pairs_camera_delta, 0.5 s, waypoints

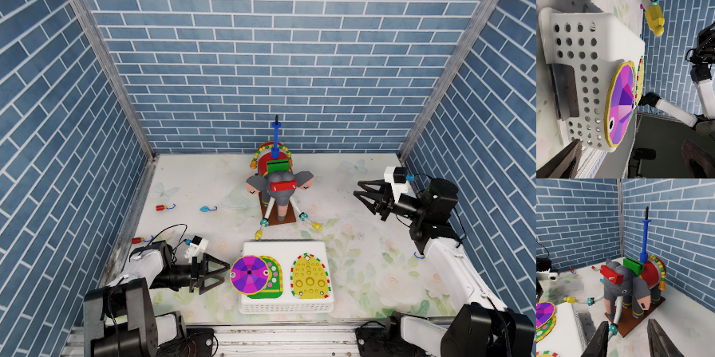R 258 30 736, -87 -36 35, 50 -66 56, 34. L -131 274 759, 95 7 31, 28 -64 -71, 92. Camera 882, 1 -64 -77

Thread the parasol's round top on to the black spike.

R: position x=+0 y=+0 z=+0 rotation rx=+0.1 ry=-0.1 rz=-0.1 grip=+1 | L: position x=+22 y=-13 z=+8 rotation rx=+0.9 ry=-2.5 rz=-1.0
